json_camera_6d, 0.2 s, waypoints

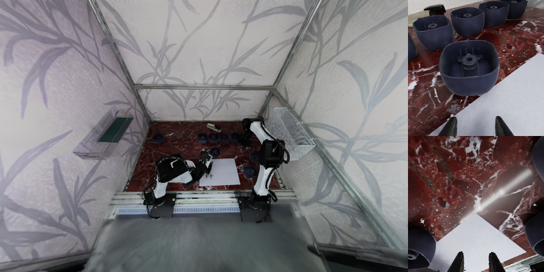R 288 89 889, -12 71 69, 74 53 -41, 22. L 44 200 891, 51 -37 78, 82 48 -31, 38. Camera 867, 2 -63 -78
{"right": {"position": [0.288, 0.089, 0.889], "rotation": [0.658, -0.465, 0.593, 0.743, 0.527, -0.412], "gripper": 0.022}, "left": {"position": [0.044, 0.200, 0.891], "rotation": [0.256, -0.799, -0.544, 0.822, 0.476, -0.313], "gripper": 0.038}}

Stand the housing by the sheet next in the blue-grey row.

{"right": {"position": [0.288, 0.089, 0.889], "rotation": [0.658, -0.466, 0.591, 0.743, 0.528, -0.411], "gripper": 0.022}, "left": {"position": [0.042, 0.186, 0.883], "rotation": [0.192, -0.795, -0.575, 0.849, 0.429, -0.309], "gripper": 0.037}}
